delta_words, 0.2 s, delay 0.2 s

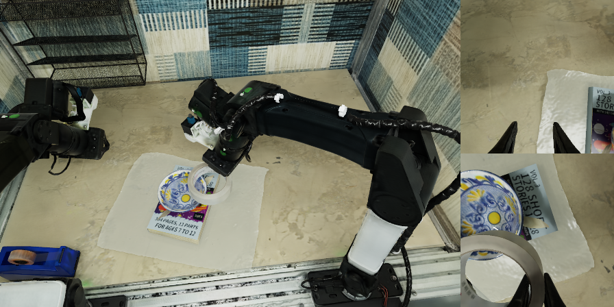R -29 572 394, -23 96 17, 57 -1 82, 15. L -321 542 436, 6 83 55, 99 0 -11, 35. Camera 718, -1 80 60, 100 1 0

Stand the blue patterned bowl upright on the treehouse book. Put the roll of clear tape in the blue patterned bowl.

R right 0 close 15 L left 2 down 3 near 3 tipnear 1 open 1
